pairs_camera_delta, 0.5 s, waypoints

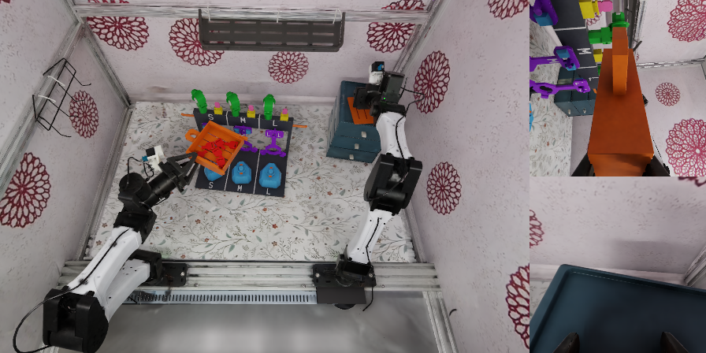R 357 -298 998, -4 -50 87, 100 -3 3, 60. L -206 -49 812, 69 -65 33, 4 -41 -91, 36. Camera 972, 2 -48 -88

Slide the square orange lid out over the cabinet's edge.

R: position x=-2 y=+55 z=-10 rotation rx=-4.4 ry=+1.5 rz=+3.2 grip=+1 | L: position x=+0 y=+0 z=+0 rotation rx=+0.1 ry=-0.2 rz=-0.4 grip=-36
